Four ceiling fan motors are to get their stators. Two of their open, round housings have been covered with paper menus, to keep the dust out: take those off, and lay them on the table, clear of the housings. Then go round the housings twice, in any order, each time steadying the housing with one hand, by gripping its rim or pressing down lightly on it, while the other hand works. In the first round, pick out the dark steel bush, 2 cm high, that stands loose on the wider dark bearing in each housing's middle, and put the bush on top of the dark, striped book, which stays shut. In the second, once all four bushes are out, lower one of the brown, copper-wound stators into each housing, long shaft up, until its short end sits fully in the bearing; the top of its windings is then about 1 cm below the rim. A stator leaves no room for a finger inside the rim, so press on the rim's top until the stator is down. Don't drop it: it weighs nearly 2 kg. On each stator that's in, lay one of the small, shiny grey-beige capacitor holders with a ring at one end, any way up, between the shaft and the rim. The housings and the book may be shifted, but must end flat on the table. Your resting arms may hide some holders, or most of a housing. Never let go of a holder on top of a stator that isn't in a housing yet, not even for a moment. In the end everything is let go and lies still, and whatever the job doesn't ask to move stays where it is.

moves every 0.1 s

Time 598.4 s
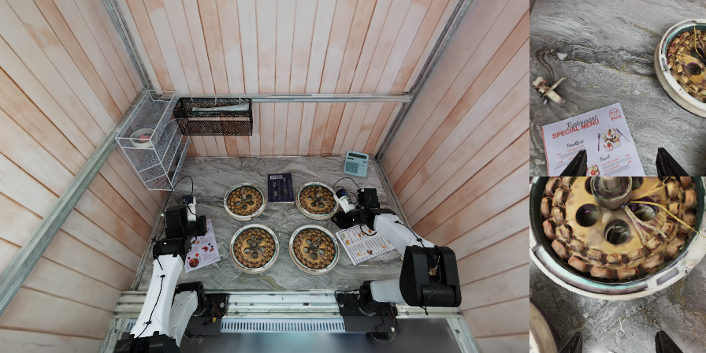C551 R578711363469584545590510543051 L432692350498568573600495507048

R535462520514504500500 L478528450482486496500
R536461523515504499500 L479529450483486496500
R537460526516504498500 L481529449483487495500
R539462527515504497500 L483528449483487495500
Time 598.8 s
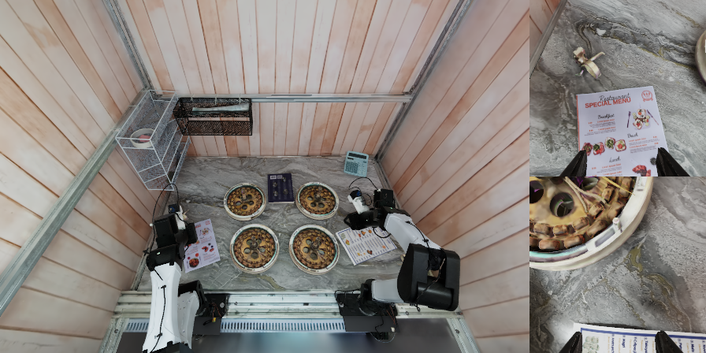C551 R592711361475586544594511533051 L422695341485572568596496526048

R540466527514504497500 L485528450483488494500
R541468527514504496500 L488528452483490493500
R542469527514504495500 L490528452484490493500
R544469527514504494500 L492527454485491492500
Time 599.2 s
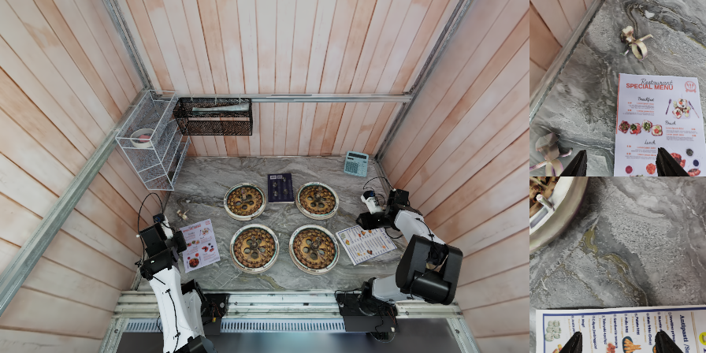C551 R605712360480588543597511523051 L411697331473575560590498543048

R546469528514504493500 L495527455486492491500
R548471528513505493500 L496527457486492491500
R550473528513505492500 L498527459487493490500
R549474528512505491500 L501527463489494489500
